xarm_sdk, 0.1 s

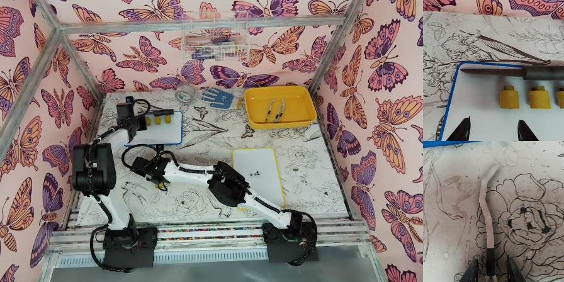R 276 212 18, 50 16 -85, 3 -99 -17, 28. L 500 315 96, 74 6 -68, 8 -100 0, 48. Camera -150 -9 974, 51 -1 -86, -4 -100 -1
right.set_servo_cartesian([276.5, 211.5, 18.3, -168.8, -29.7, -3.9])
right.set_gripper_position(254)
left.set_servo_cartesian([500.1, 315.2, 95.6, 180.0, -47.5, 4.4])
left.set_gripper_position(438)

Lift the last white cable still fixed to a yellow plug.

right.set_servo_cartesian([277.5, 215.1, 16.8, -167.7, -28.7, -3.4])
right.set_gripper_position(253)
left.set_gripper_position(437)
